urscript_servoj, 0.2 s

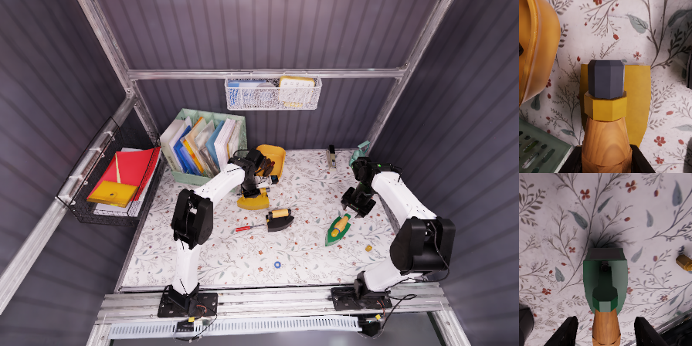R joints -2 90 76 -76 0 44, 275 -314 142, -1 0 -100, -72 -69 1, 43. L joints -30 120 104 -58 0 52, 405 67 106, 22 -15 -96, -97 -16 -19, 33. Camera -118 57 883, 63 -2 -78, -4 -100 0
servoj([-0.0307, 1.5759, 1.3309, -1.3267, 0.0048, 0.7674]) # right
rq_move(130) # right
servoj([-0.5184, 2.0915, 1.8103, -1.0141, 0.0046, 0.9115]) # left
rq_move(158) # left

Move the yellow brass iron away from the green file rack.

rq_move(127) # right
servoj([-0.4924, 1.8201, 1.6227, -0.9568, -0.0754, 0.4694]) # left
rq_move(194) # left
